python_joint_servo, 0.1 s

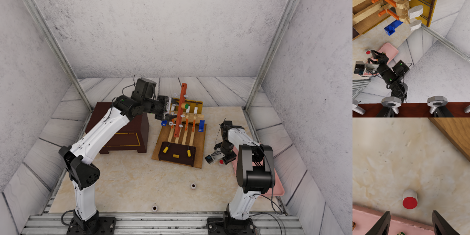R joints -2 101 68 -56 0 -118, 309 -317 55, 0 -1 -100, 90 43 -1, 57. L joints -36 113 126 -47 25 -109, 391 -68 353, 35 -78 -52, 69 -15 71, 48. Camera -129 -73 881, 67 1 -74, 0 -100 -1
right.servo_j([-0.035, 1.758, 1.183, -0.979, 0.001, -2.061])
right.gripper.move(0.057)
left.servo_j([-0.631, 1.971, 2.198, -0.826, 0.440, -1.894])
left.gripper.move(0.048)

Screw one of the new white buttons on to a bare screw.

right.servo_j([-0.037, 1.791, 1.140, -0.902, 0.003, -2.055])
right.gripper.move(0.058)
left.gripper.move(0.005)
